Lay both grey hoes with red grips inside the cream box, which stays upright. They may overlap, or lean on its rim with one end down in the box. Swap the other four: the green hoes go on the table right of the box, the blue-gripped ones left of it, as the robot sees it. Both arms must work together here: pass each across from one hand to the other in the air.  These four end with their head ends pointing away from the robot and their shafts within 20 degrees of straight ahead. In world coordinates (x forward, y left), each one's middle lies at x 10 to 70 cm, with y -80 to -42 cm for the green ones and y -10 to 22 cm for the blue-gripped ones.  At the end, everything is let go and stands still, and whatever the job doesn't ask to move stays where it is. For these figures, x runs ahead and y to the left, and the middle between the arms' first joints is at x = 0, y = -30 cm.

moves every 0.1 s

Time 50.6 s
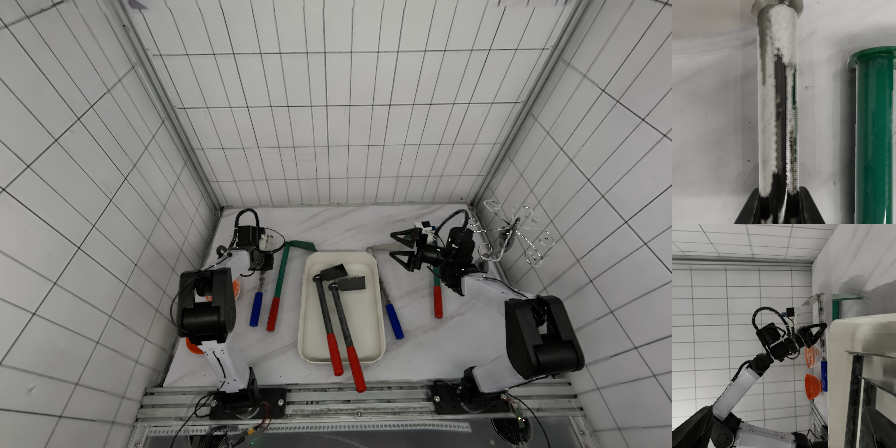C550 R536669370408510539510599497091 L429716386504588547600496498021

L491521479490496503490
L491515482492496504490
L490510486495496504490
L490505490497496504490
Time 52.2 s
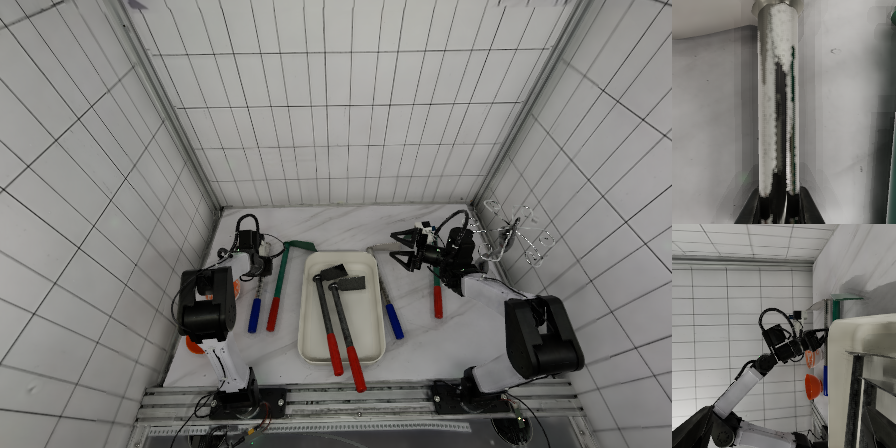C550 R536669370408510539510599497091 L426720382500591541600500501021

L501500498
L501500498
L501501499
hold
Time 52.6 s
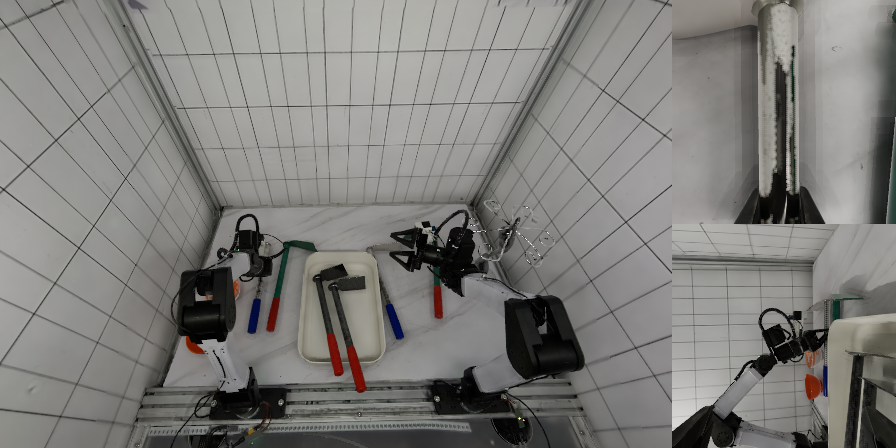C550 R536669370408510539510599497091 L426720381500591541600500501021

hold
hold
L501496499499500499530
L501492499499500499530
L501491501500500500524
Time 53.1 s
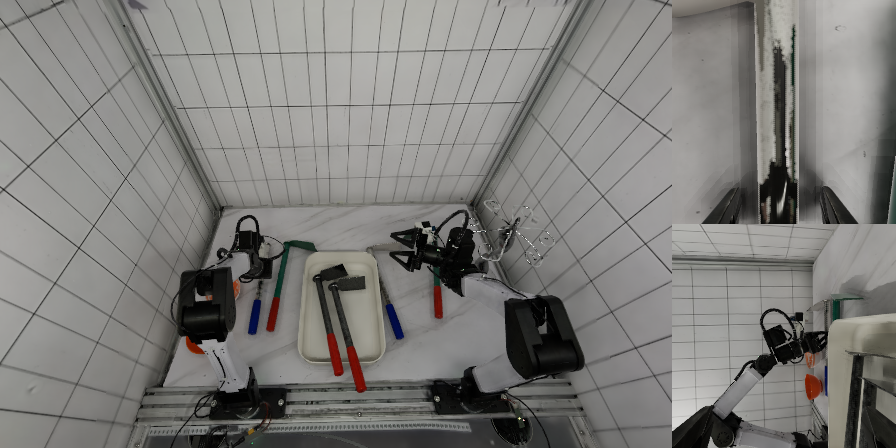C550 R536669370408510539510599497091 L426721379500593536600500501049

L501489508504500500500
L501484510504500500500
L501480509504501499500
L502467507503501499500
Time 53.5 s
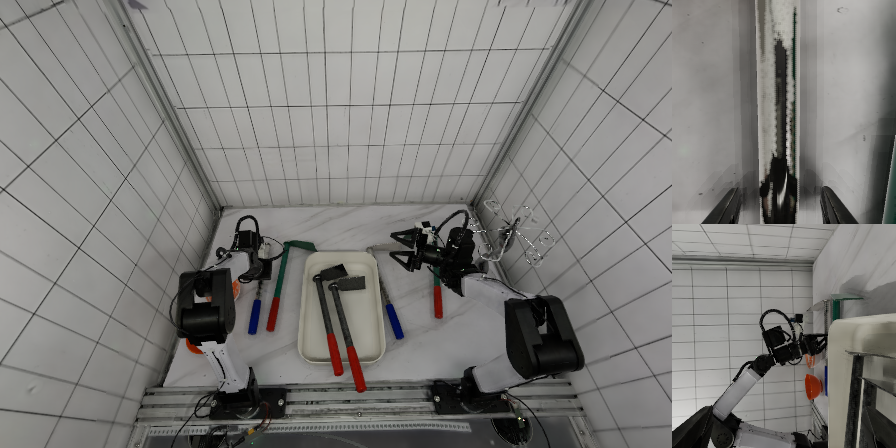C550 R536669370408510539510599497091 L426719377500594533600500501049

L503456506502501499500
L513444507503501499500
L522438506503502500500
L536448508504504500500
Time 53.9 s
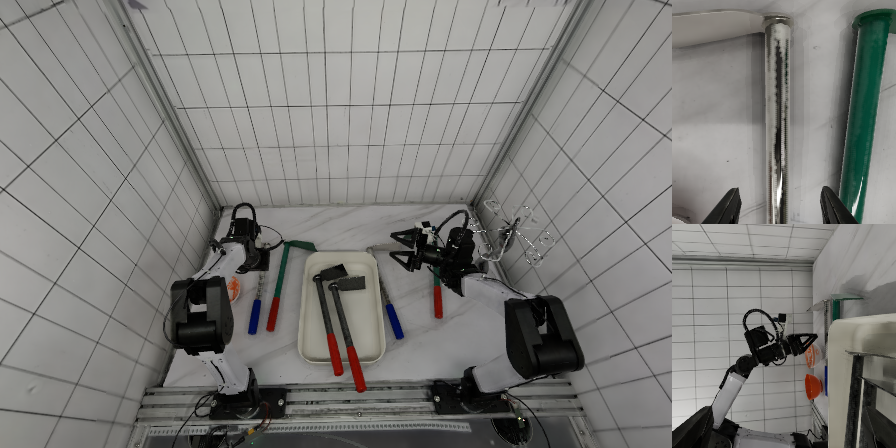C550 R536669370408510539510599497091 L429703378499594535600500501049

L546459510505505499500
L546482513506505499500
L540497516508505498500
L526506514506503499500
